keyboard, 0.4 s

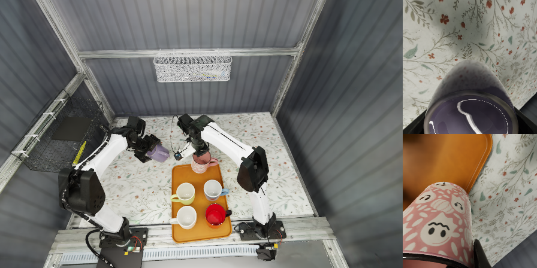R -28 703 472, -4 98 20, -54 -19 82, 7. L -248 726 489, 32 90 28, 56 -42 71, 84. Camera 874, -1 77 64, 100 1 0

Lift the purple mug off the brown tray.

R> a8 f4 w1 x7 L> a1 x41
